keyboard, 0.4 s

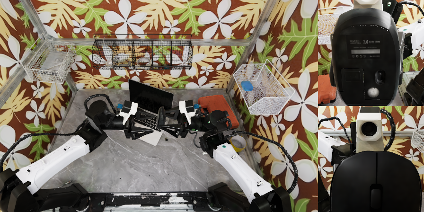R 16 500 332, -99 -13 3, 3 0 100, 56. L -29 515 328, 100 -1 -3, -3 0 -100, 64. Camera 885, 0 78 62, 100 0 0

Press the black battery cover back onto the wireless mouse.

R> x41 L> x1
